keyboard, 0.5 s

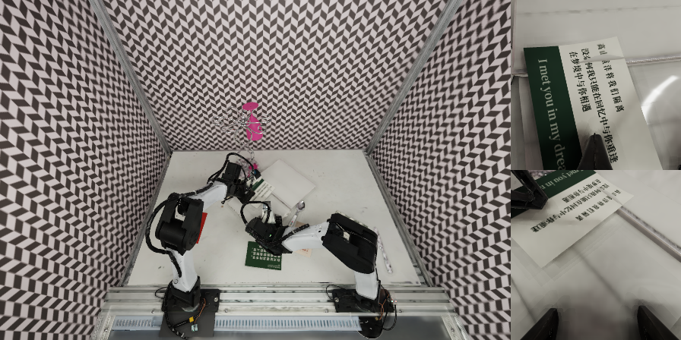R 42 846 413, -1 57 82, 100 -7 6, 65. L -26 817 517, 54 78 32, 59 -8 -80, 0. Camera 881, -1 78 63, 100 1 0

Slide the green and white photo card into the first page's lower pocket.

L> a41 f5 s41 i3 l5
